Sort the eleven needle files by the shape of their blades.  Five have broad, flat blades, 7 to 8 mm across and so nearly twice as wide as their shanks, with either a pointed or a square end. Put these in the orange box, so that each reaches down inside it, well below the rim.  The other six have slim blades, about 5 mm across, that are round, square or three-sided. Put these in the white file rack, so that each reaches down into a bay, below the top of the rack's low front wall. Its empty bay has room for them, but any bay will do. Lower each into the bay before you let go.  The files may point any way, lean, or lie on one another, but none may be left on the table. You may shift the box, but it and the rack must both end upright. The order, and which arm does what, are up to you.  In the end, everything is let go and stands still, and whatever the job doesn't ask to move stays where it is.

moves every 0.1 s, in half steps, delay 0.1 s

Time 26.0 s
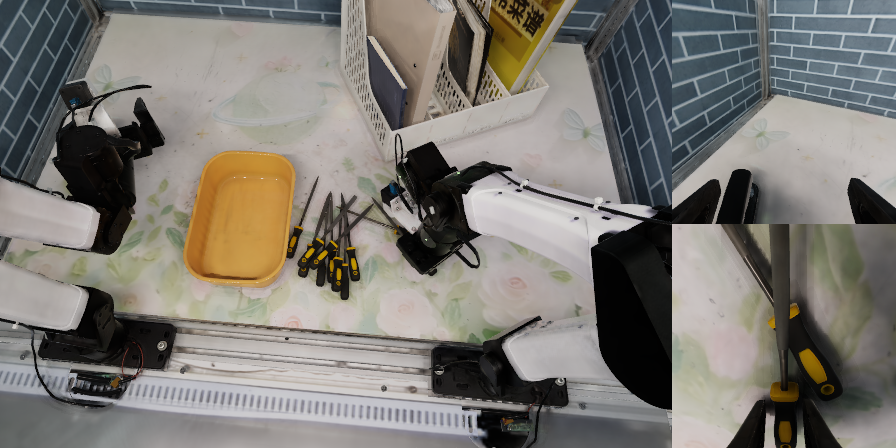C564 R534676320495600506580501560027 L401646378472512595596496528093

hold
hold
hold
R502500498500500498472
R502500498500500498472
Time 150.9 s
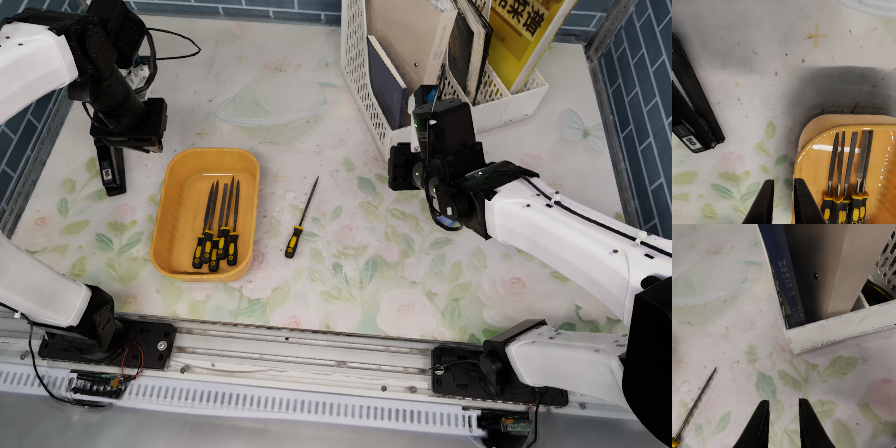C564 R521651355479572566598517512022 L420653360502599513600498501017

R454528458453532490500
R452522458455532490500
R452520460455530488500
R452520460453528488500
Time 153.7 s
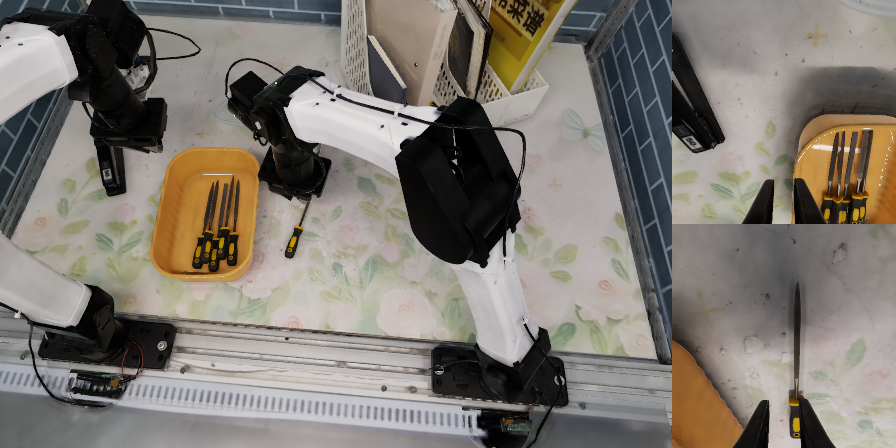C564 R481666345498600502596502472022 L420653360502599513600498501017

R511502491495500494500
R507498493
R504498498
hold
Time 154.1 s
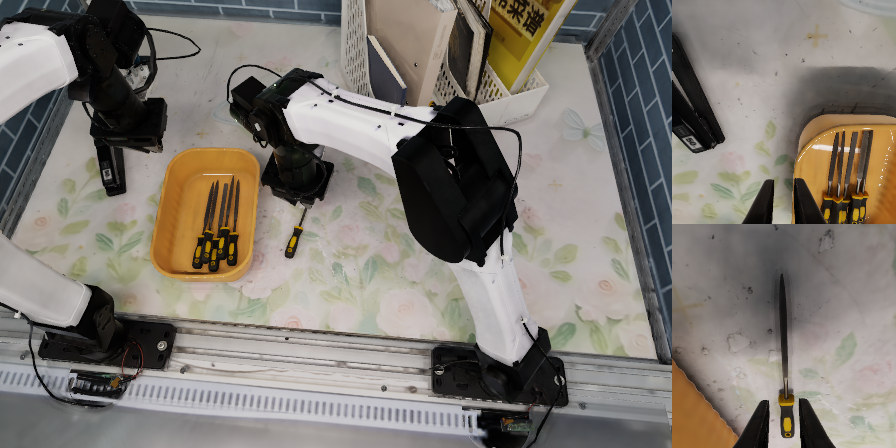C564 R482667343501600499596499472022 L420653360502599513600498501017

hold
R498498502
R498498502
R498498502
hold
R498498502
R498498502
hold
R500506504498500502500
R503514506496500502500
R502524504
R498534502
R500538500
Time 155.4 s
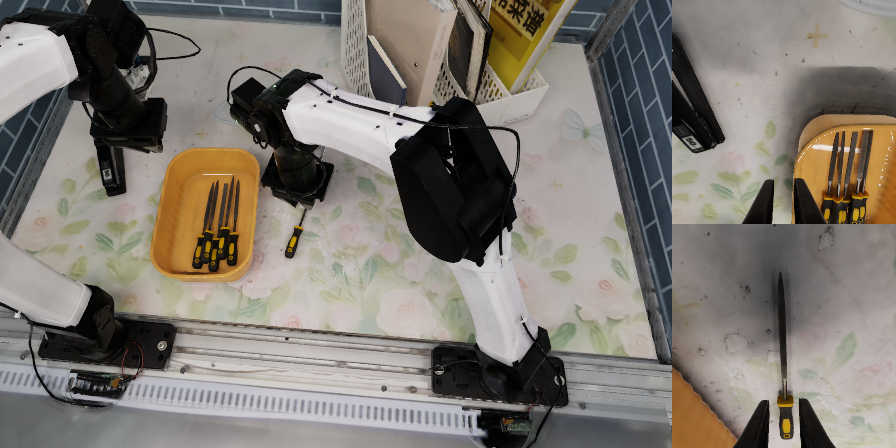C564 R482668343501600499596499472022 L420653360502599513600498501017

R502538500
R500532500
R500528502
R498526502
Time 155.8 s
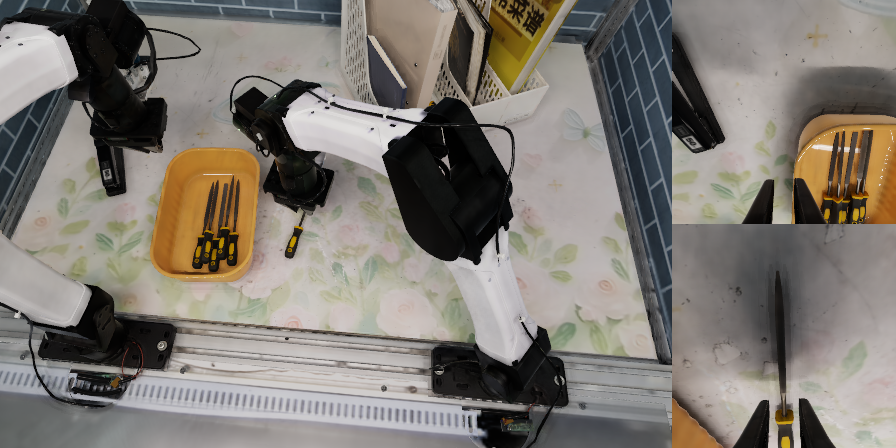C564 R482672343501600498596499472022 L420653360502599513600498501017

R500526502
R502524500
R502522500
R502520498
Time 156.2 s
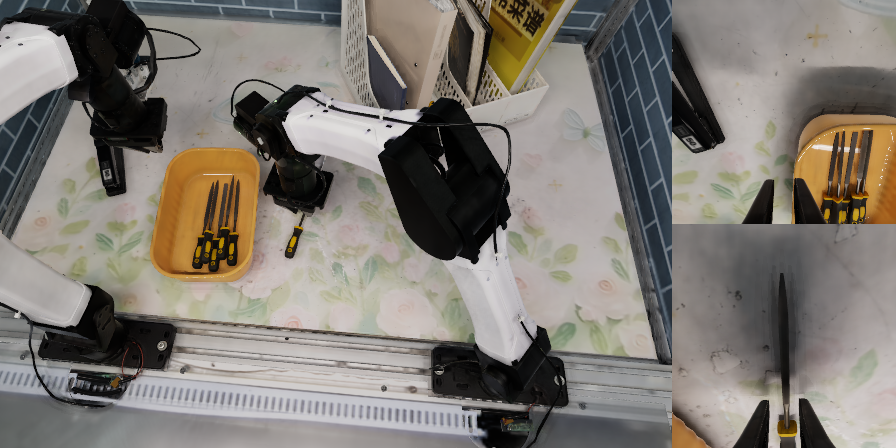C564 R482674343501600499596499472022 L420653360502599513600498501017

R502518500
R504516498
R504514498
R504512498
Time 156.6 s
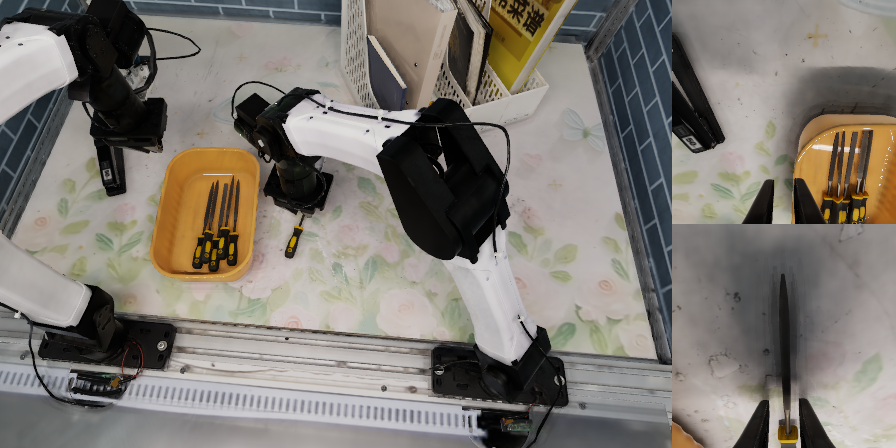C564 R482675343500600499596499472022 L420653360502599513600498501017

R504512498
R504512498
R504510498
R502506500
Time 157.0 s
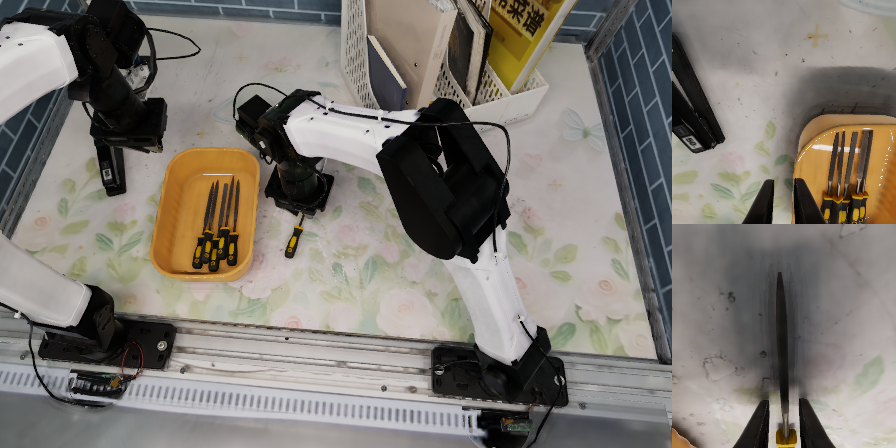C564 R483676343500600498596499472022 L420653360502599513600498501017

hold
hold
hold
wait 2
R500500500500500500477
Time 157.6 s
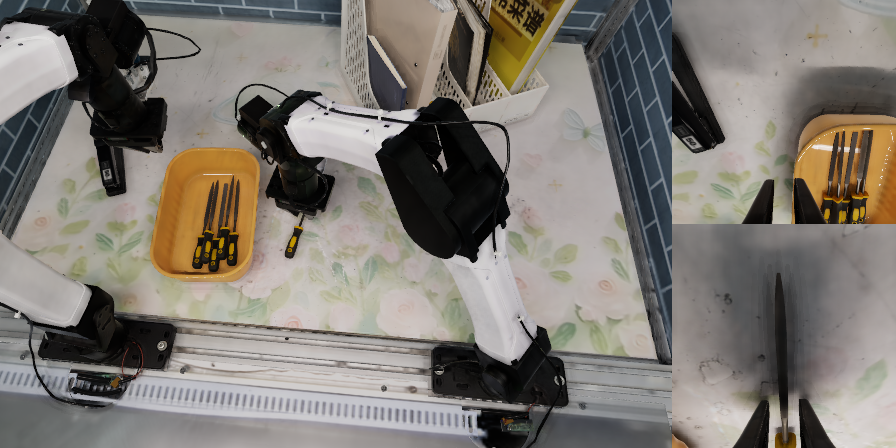C564 R482677343500600498596500472022 L420653360502599513600498501017

R500500500500500500477
R500500500500500500492
hold
hold
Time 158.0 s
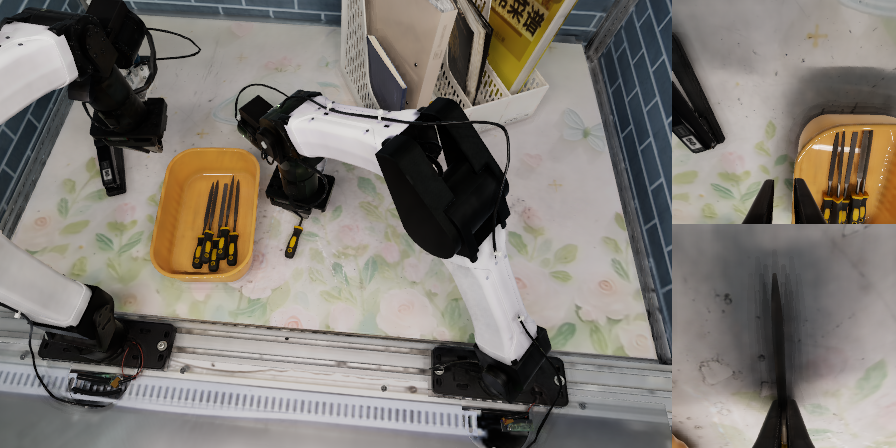C564 R483677343500600497596499472004 L420653360502599513600498501017

hold
R500470500
R500440502
R500424504506498501496
R501416506512496503496
R515420505526492502496
R523412510542488502496
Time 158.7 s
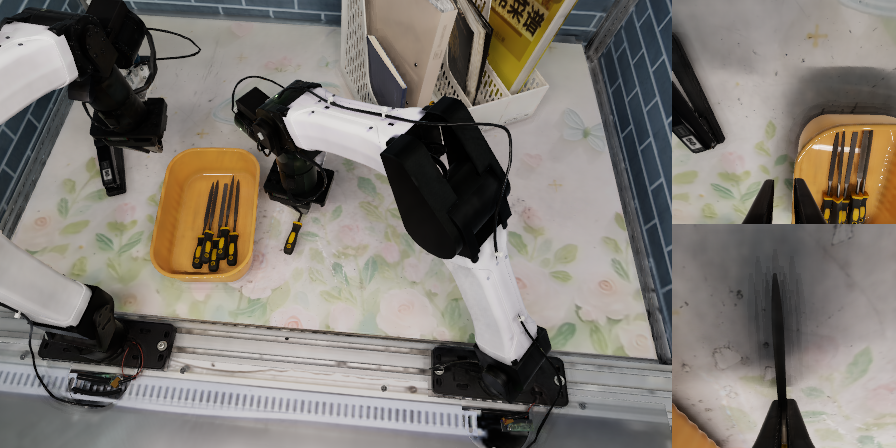C564 R483671344501600499596499473004 L420653360502599513600498501017

R534410519555486505496
R533412527561484508496
R536420539565484510496
R539424549567484510496
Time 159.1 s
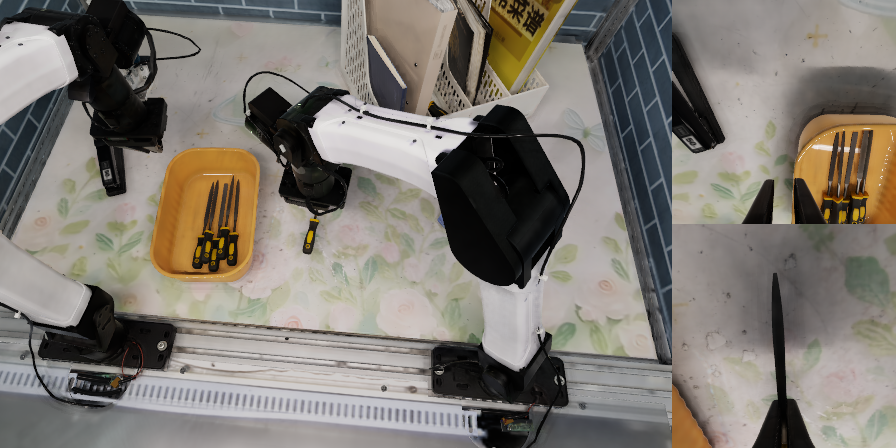C564 R492663342501598519598503481004 L420653360502599513600498501017

R543424552569486510496
R544420558571486511496
R546416562572488513496
R550410566574488513496
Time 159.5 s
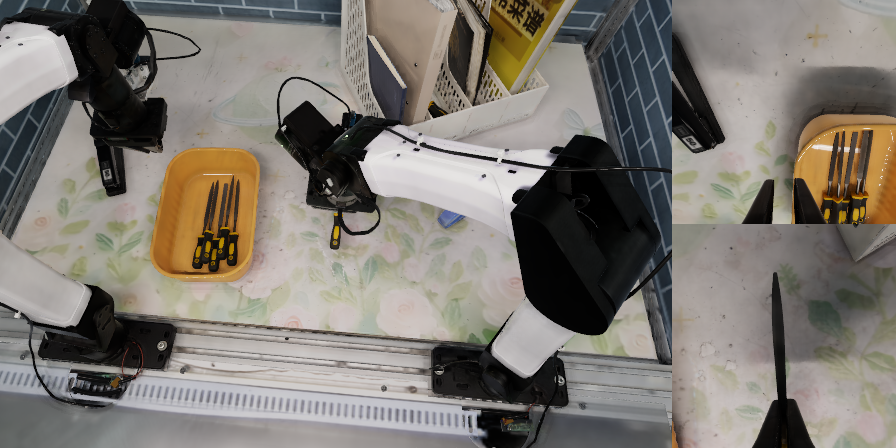C564 R502659344497590543599508491004 L420653360502599513600498501017

R549406568574490513496
R548404566576488513496
R548398566576488513496
R548396566576488513496
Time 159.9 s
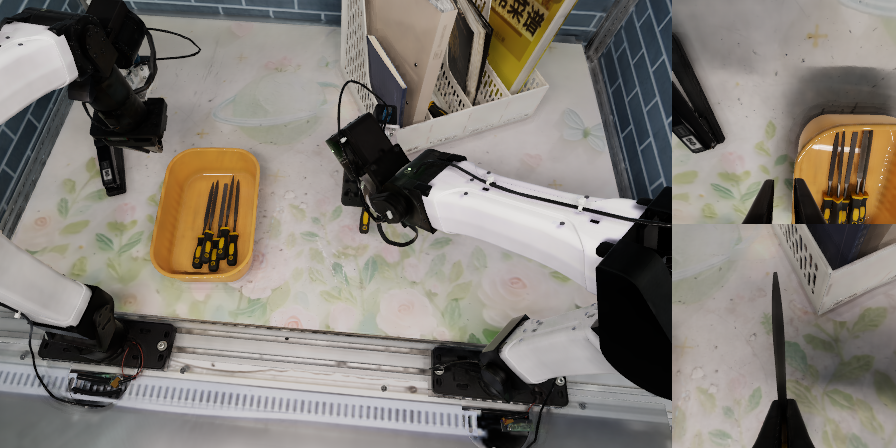C564 R514653349491576565599511500004 L420653360502599513600498501017

R547388568576488513496
R544384566576486513496
R540382564576484515496
R538378561576480515496
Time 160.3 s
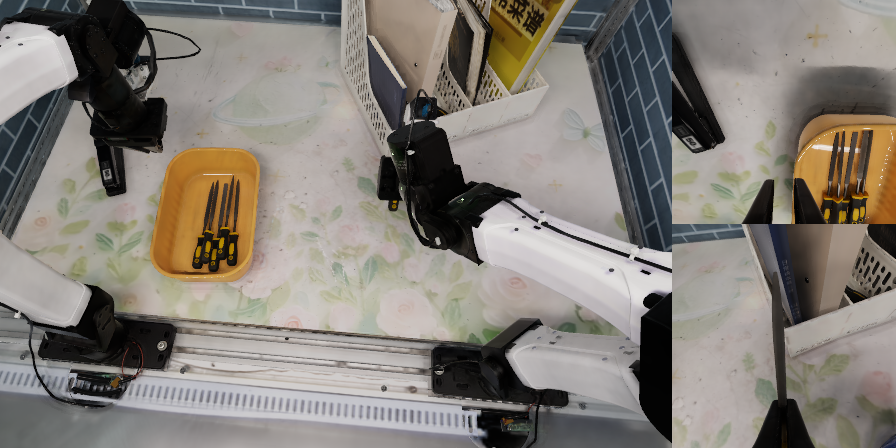C564 R526647356488556582599512506004 L420653360502599513600498501017

R536374561574478513496
R534370559575478511496
R530366561575476509496
R528370560573474507496
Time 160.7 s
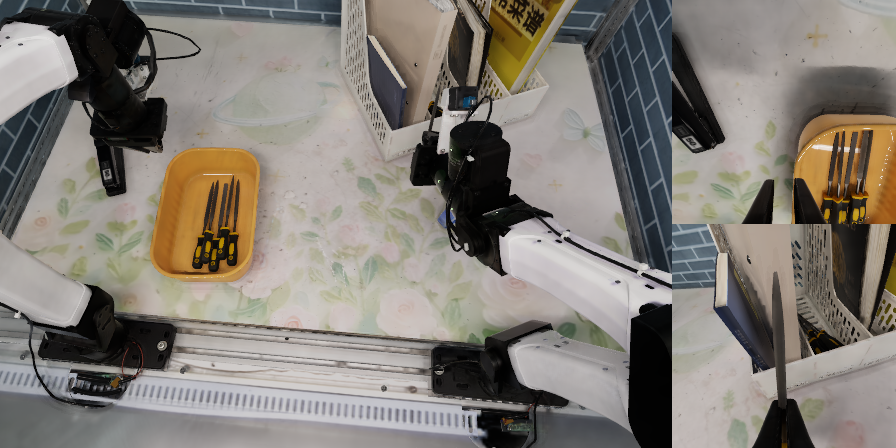C564 R537640364483535592598512513004 L420653360502599513600498501017

R524380564567472504496
R522384564564472500496
R513388569556470497496
R507382578554470493496
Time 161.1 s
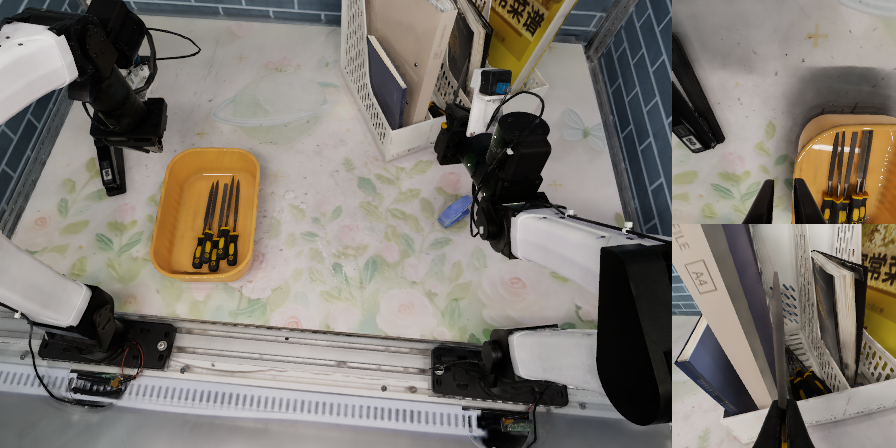C564 R545637374476521595597511522004 L420653360502599513600498501017

R500384582545472490496
R498404583535474487496
R491436577515480485496
R491464573496486484496
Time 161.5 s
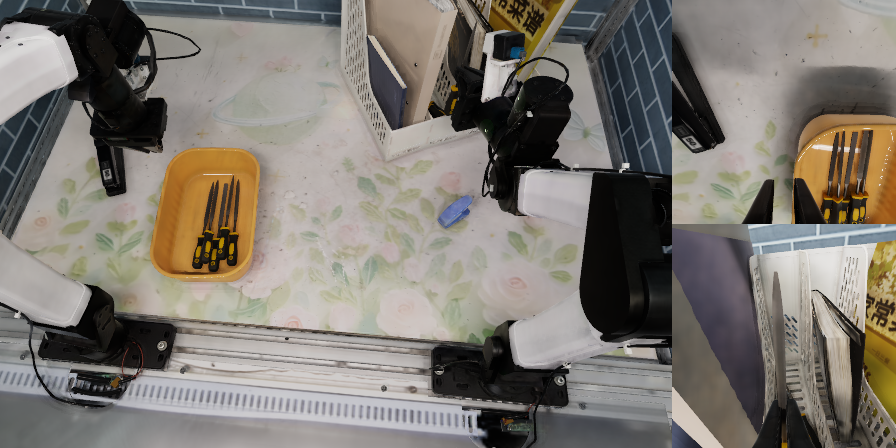C564 R548629388468512594595503532004 L420653360502599513600498501017

R489488551485492485496
R491504531477498490496
R493532513481500494496
R493548509490502497496
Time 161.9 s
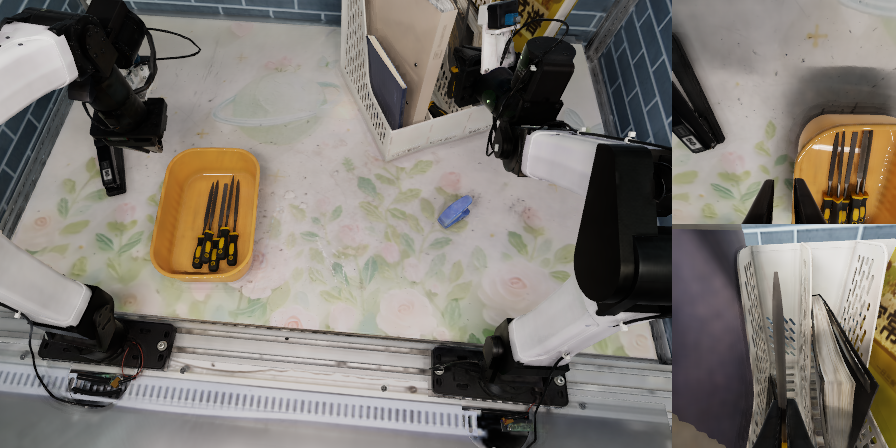C564 R548631395467524591594502534004 L420653360502599513600498501017

R493534507
R493526507
R493506509514500499496
R493494513520498498496
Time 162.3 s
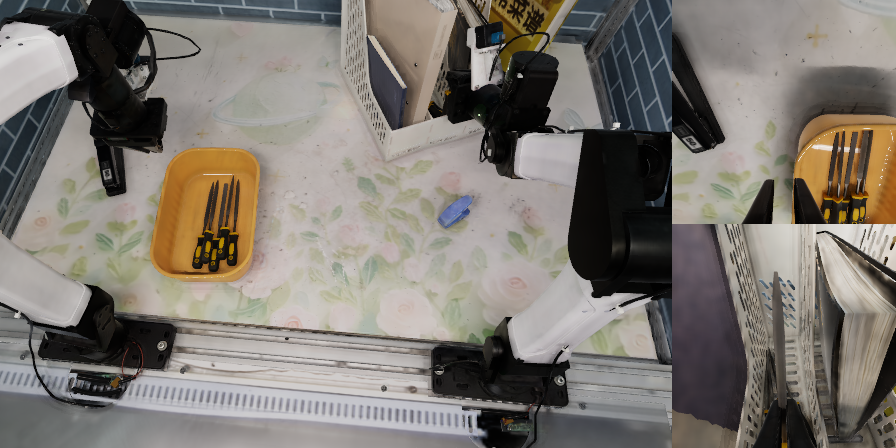C564 R548644394468533589594505533004 L420653360502599513600498501017

R493490511520498500496
R491482513520498500496
R491474513522498500496
R491470513522498500496
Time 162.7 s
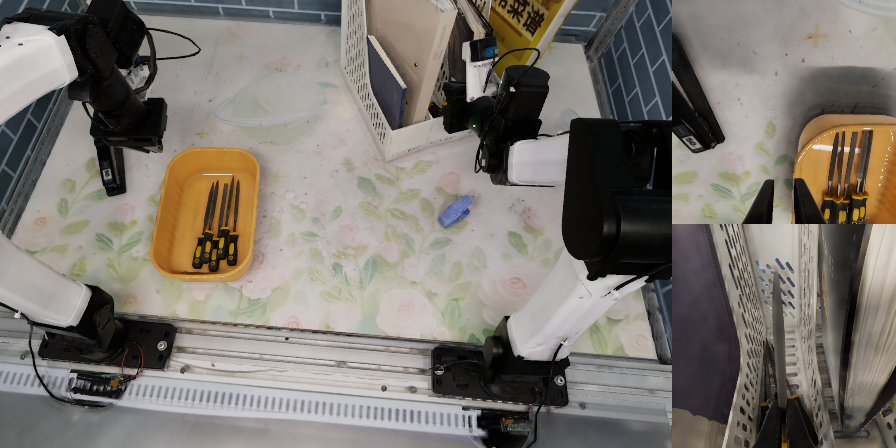C564 R548649394468533589594504533004 L420653360502599513600498501017

R491472511520498500496
R493474511518498500496
R491476511518498500496
R491474511518498500496
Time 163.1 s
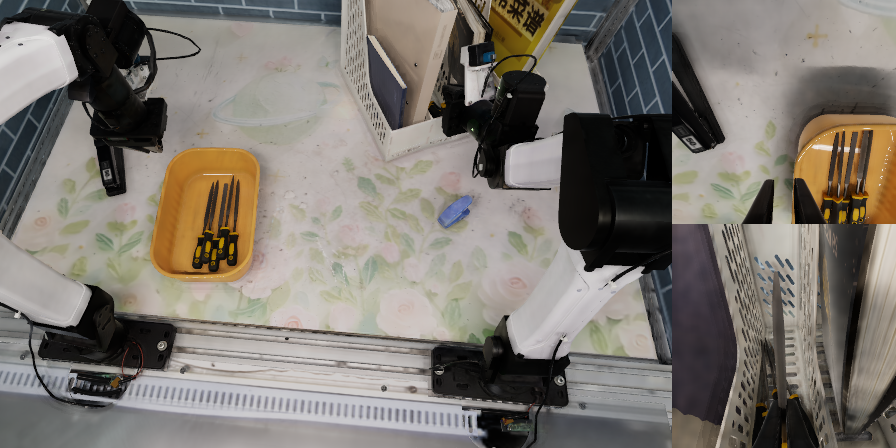C564 R548651395468532589594504533004 L420653360502599513600498501017

R493468509518498500514
R491464509516498500513
R491464507516498500510
R491464507514498501500
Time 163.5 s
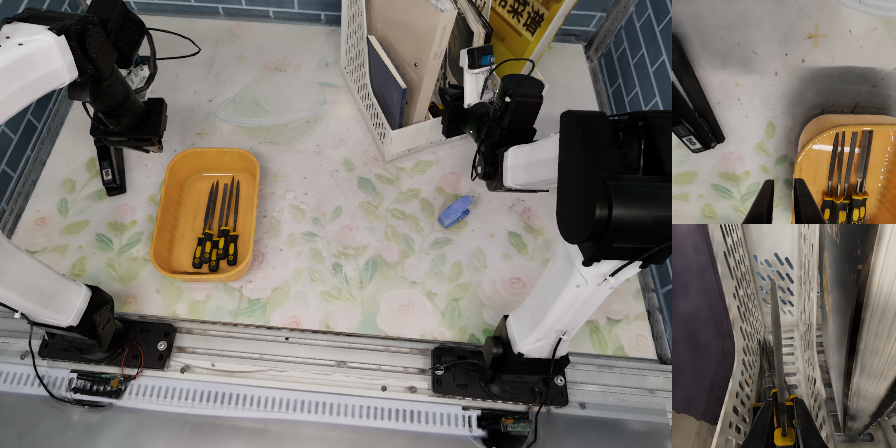C564 R548652395468531589594503533016 L420653360502599513600498501017

R491464507514498501500
R493468507512498501500
R494474505510500501500
R498480504508500501500
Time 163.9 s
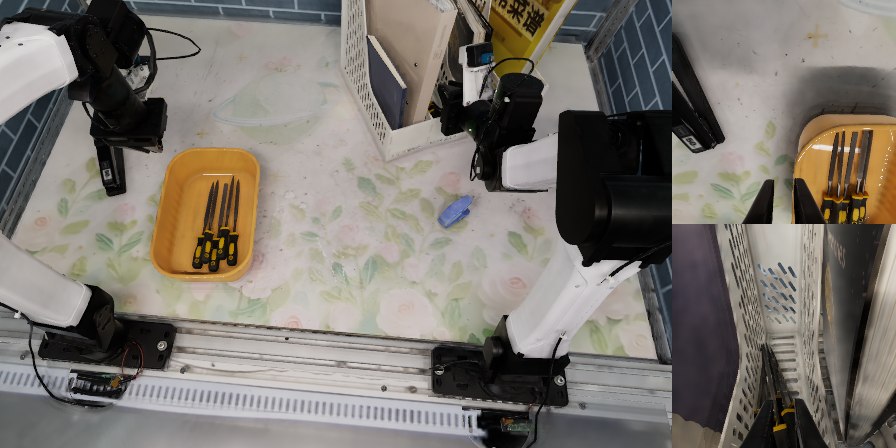C564 R547649396467527590594502534016 L420653360502599513600498501017

R498486502
R500492500
R502496500
hold
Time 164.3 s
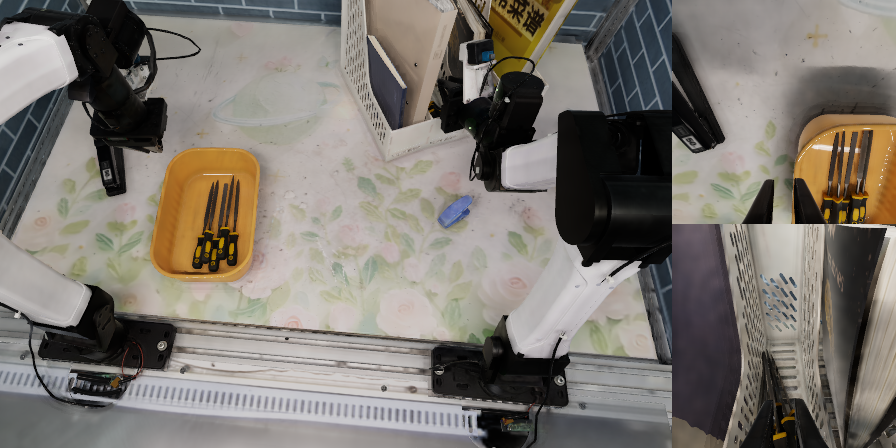C564 R547648396467525591594501534016 L420653360502599513600498501017

R506494481
R513490465
R521480448492500497500
R525466441487500495500
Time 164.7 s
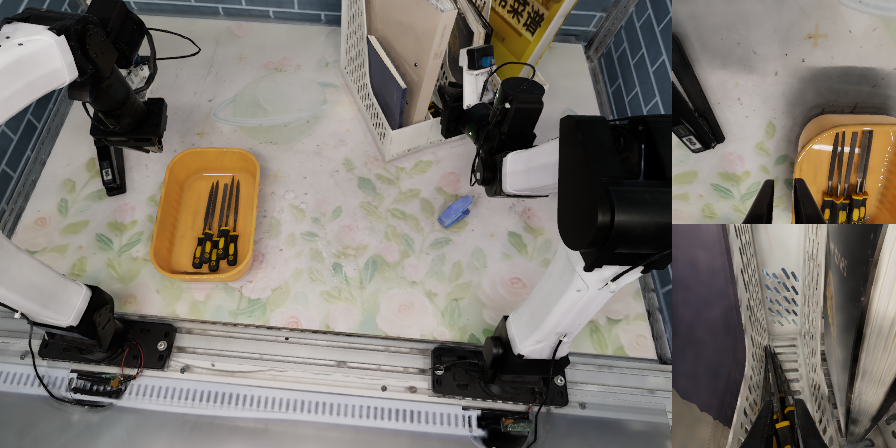C564 R547648391467527591594502534016 L420653360502599513600498501017

R530462439479500492500
R528480433471498491500
R517512448471496493500
R515528450467496493500
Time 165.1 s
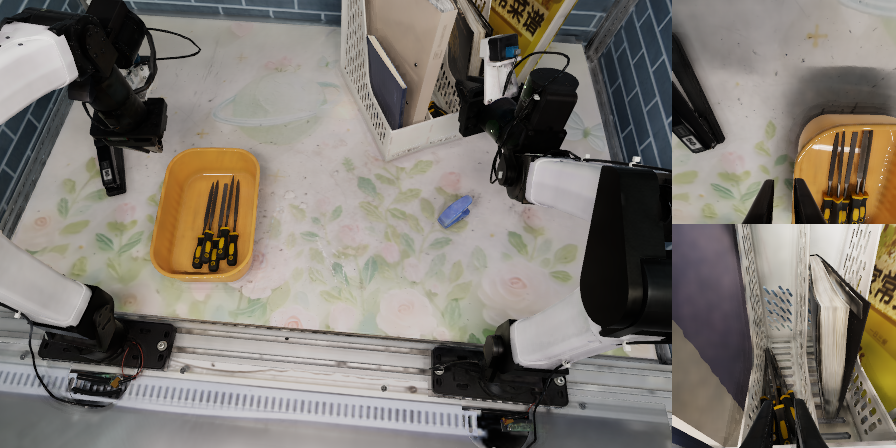C564 R552636384469529591595499532016 L420653360502599513600498501017

R514532453467496493500
R516516452471498493500
R513500463479498494500
R509496471484496496500
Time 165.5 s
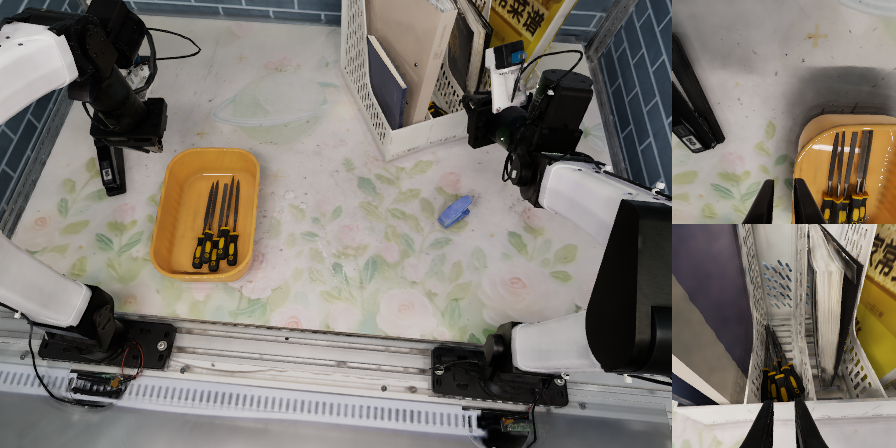C564 R553639377470541586595501532016 L420653360502599513600498501017

R510498477484496496500
R510498479486496497500
R508492479488496497500
R506490479490496497500
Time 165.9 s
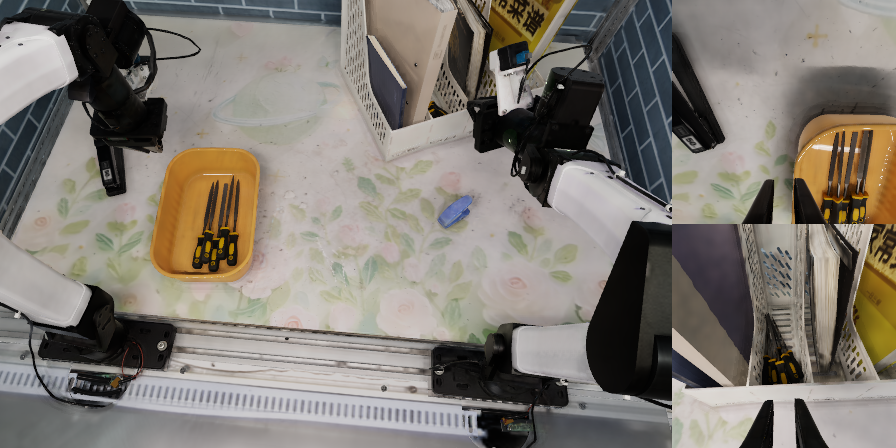C564 R555639374470547583595502533016 L420653360502599513600498501017

R506486481492496497500
R506488483492498497500
R505490489494498499500
R503492494
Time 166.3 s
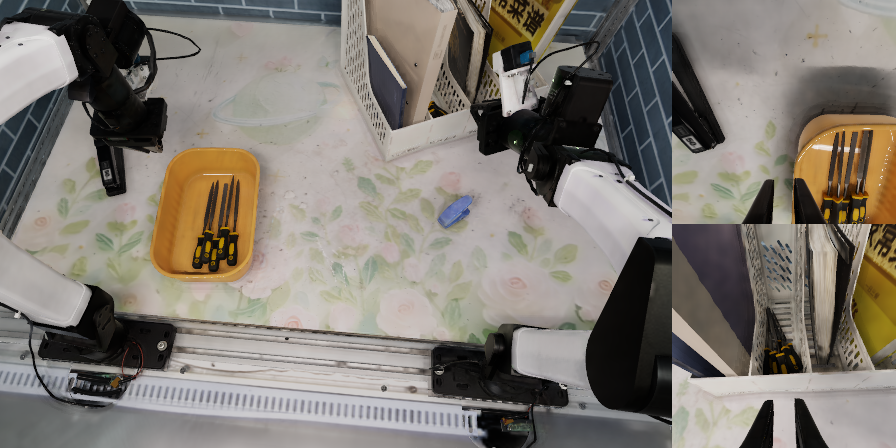C564 R555638372471550582594502533016 L420653360502599513600498501017

R502492498
R504490498
R504488500
R502490500
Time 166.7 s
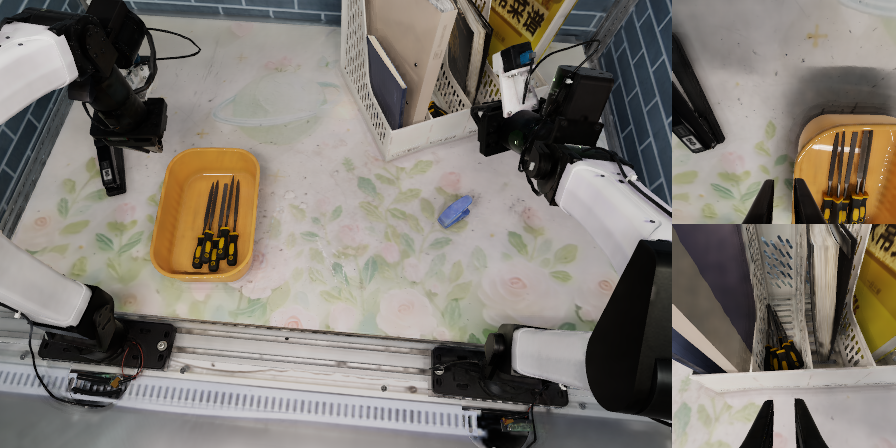C564 R556638372471551581594502533016 L420653360502599513600498501017

R500494500
hold
hold
hold
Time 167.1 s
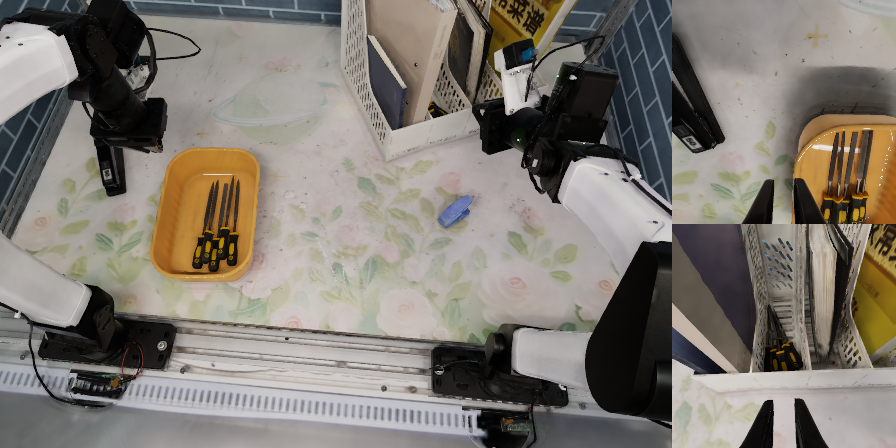C564 R556637372470551581594502534016 L420653360502599513600498501017

hold
hold
hold
hold
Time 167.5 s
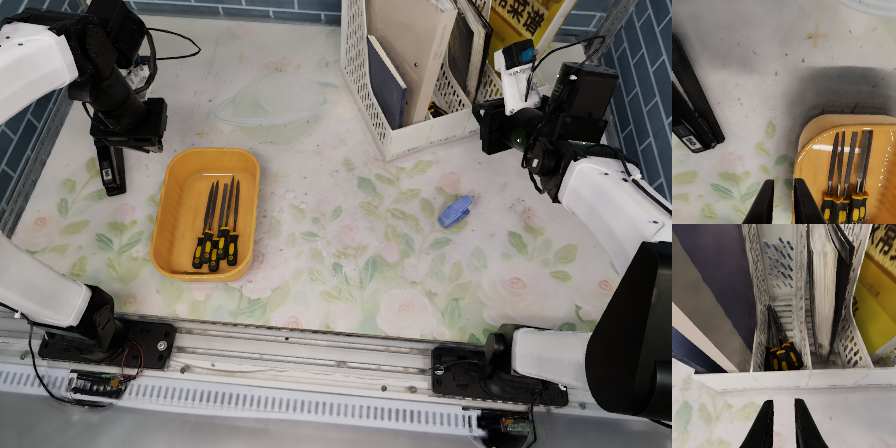C564 R556637372470551581594502534016 L420653360502599513600498501017

hold
hold
hold
hold
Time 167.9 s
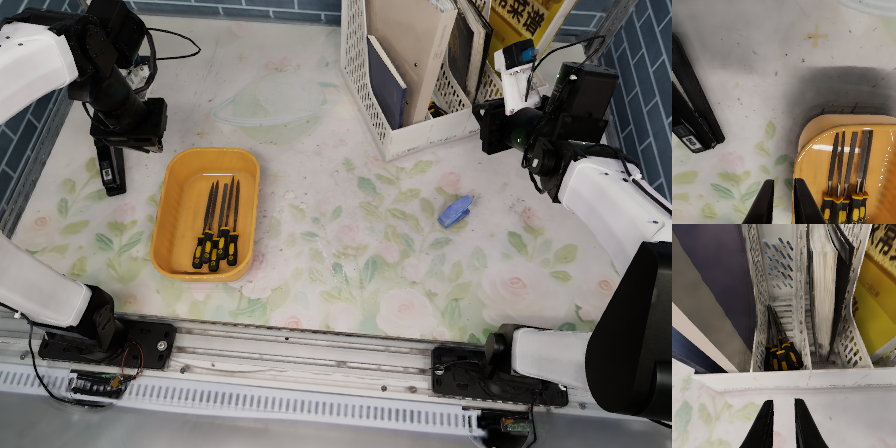C564 R556637372470551581594502534016 L420653360502599513600498501017

hold
hold
hold
hold
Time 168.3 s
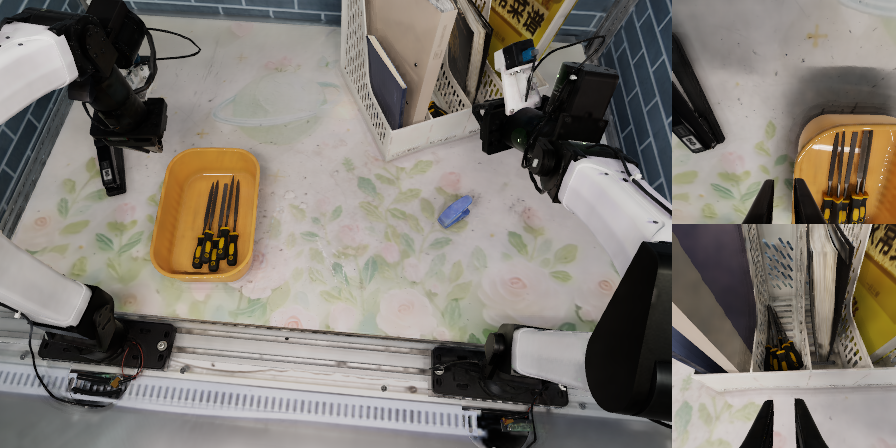C564 R556637372470551581594502534016 L420653360502599513600498501017

done
